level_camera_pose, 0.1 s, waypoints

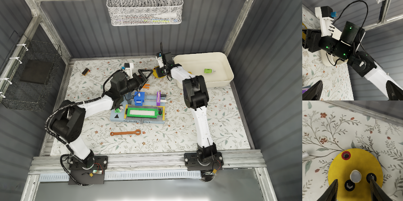R 40 917 770, -28 74 61, 91 0 42, 50. L -35 730 580, 78 11 61, 29 -94 -20, 92. Camera 959, -2 86 50, 100 3 0
R510729443472574561591500542050 L491683395578511561529406480092

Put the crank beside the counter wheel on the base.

R509729445470571563590500544050 L491682395578512561530407480093
